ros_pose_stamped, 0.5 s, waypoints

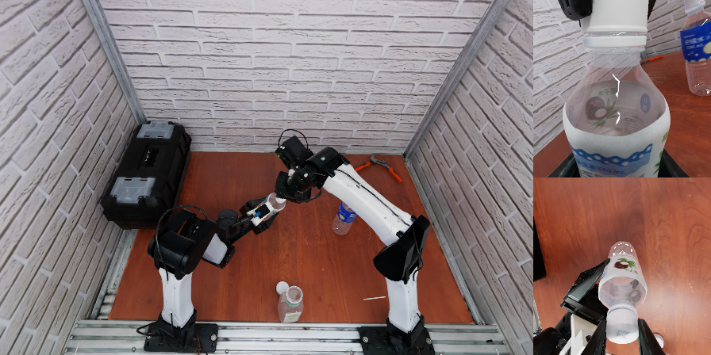R 350 22 222, 28 29 -92, -9 -94 -33, 29. L 374 59 123, 66 -75 -5, -70 -59 -40, 61. Camera -128 84 897, 63 -1 -78, 1 -100 2
right_pose: {position: {x: 0.3502, y: 0.0224, z: 0.2224}, orientation: {x: -0.976, y: 0.069, z: -0.130, w: 0.160}}
right_gripper: {position: 0.0287}
left_pose: {position: {x: 0.3737, y: 0.0594, z: 0.1231}, orientation: {x: 0.586, y: -0.427, z: 0.673, w: 0.145}}
left_gripper: {position: 0.0606}

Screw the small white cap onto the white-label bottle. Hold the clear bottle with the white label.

right_pose: {position: {x: 0.3528, y: 0.0241, z: 0.2177}, orientation: {x: -0.967, y: 0.153, z: -0.115, w: 0.168}}
right_gripper: {position: 0.0226}
left_pose: {position: {x: 0.3746, y: 0.0615, z: 0.1223}, orientation: {x: 0.590, y: -0.421, z: 0.675, w: 0.137}}
left_gripper: {position: 0.0496}
